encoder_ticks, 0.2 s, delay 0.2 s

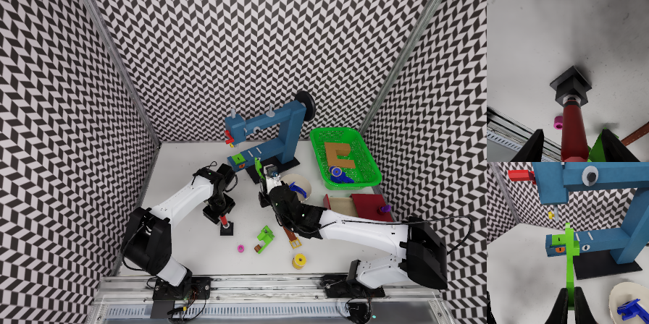R joints 60 81 53 8 39 13, 303 1 246, 91 31 -30, 32 -95 1, 9. L joints -29 90 68 -69 5 -78, 227 164 114, -6 -8 -99, 76 -65 0, 55. Camera -120 72 884, 63 1 -78, -1 -100 -2
2728,2974,2648,2137,2489,2195,9,1721,3070,2823,1264,2105,1162,55

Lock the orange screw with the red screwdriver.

2728,2974,2648,2137,2489,2195,0,1719,3075,2786,1308,2113,1162,56
